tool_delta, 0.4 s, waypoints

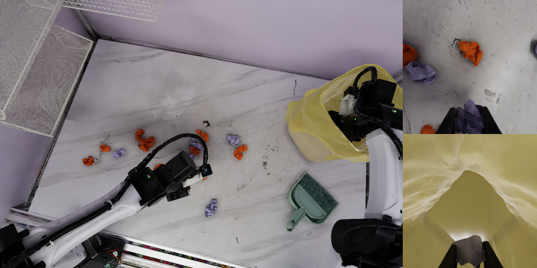R 406 669 199, 8 97 22, 95 -1 -30, 28. L -61 722 39, 26 96 9, 29 1 -96, 25. Camera 770, 0 97 26, 100 0 0

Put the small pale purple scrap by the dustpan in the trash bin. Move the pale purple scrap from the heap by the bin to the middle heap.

R501501531501501500496 L493504521498498499495
